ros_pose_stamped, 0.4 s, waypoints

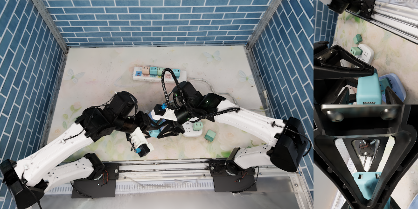R 115 26 201, -36 79 -50, 93 24 -28, 40. L 111 50 219, 0 -74 -67, -37 62 -69, 47. Camera -131 50 901, 46 -3 -89, -3 -100 1
right_pose: {position: {x: 0.1152, y: 0.0257, z: 0.2011}, orientation: {x: -0.582, y: -0.643, z: -0.199, w: 0.457}}
right_gripper: {position: 0.0399}
left_pose: {position: {x: 0.1106, y: 0.0498, z: 0.2188}, orientation: {x: 0.169, y: -0.897, z: 0.400, w: 0.078}}
left_gripper: {position: 0.0469}

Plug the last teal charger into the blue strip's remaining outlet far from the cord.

right_pose: {position: {x: 0.1151, y: 0.0257, z: 0.2017}, orientation: {x: -0.582, y: -0.643, z: -0.196, w: 0.458}}
right_gripper: {position: 0.0000}
left_pose: {position: {x: 0.1122, y: 0.0501, z: 0.2165}, orientation: {x: 0.175, y: -0.896, z: 0.401, w: 0.074}}
left_gripper: {position: 0.0466}
